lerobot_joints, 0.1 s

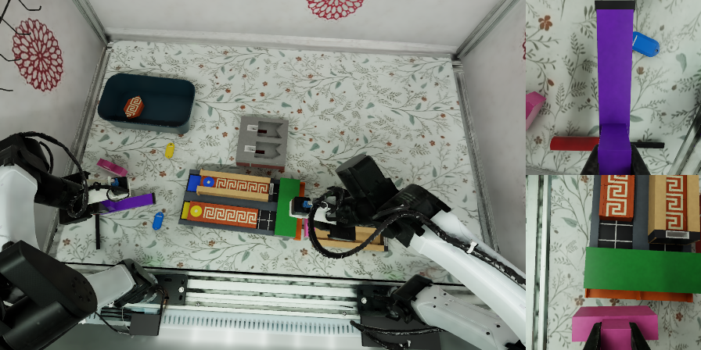R joints 39 72 51 -49 -24 -45, 166 -83 133, 2 52 -86, 100 -1 1, 21. L joints 38 81 55 -70 10 112, 177 408 103, 5 -20 -98, -96 -27 1, 20. Camera 25 37 800, 34 0 -94, 5 -100 2
{"right_j1.pos": 38.8, "right_j2.pos": 71.8, "right_j3.pos": 50.8, "right_j4.pos": -49.3, "right_j5.pos": -23.8, "right_j6.pos": -45.2, "right_grip.pos": 23, "left_j1.pos": 38.3, "left_j2.pos": 80.8, "left_j3.pos": 55.4, "left_j4.pos": -69.6, "left_j5.pos": 10.2, "left_j6.pos": 111.9, "left_grip.pos": 21}

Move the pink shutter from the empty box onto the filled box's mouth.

{"right_j1.pos": 42.8, "right_j2.pos": 79.4, "right_j3.pos": 62.7, "right_j4.pos": -52.6, "right_j5.pos": -21.4, "right_j6.pos": -39.8, "right_grip.pos": 5, "left_j1.pos": 38.3, "left_j2.pos": 80.8, "left_j3.pos": 55.4, "left_j4.pos": -69.6, "left_j5.pos": 10.2, "left_j6.pos": 111.9, "left_grip.pos": 4}
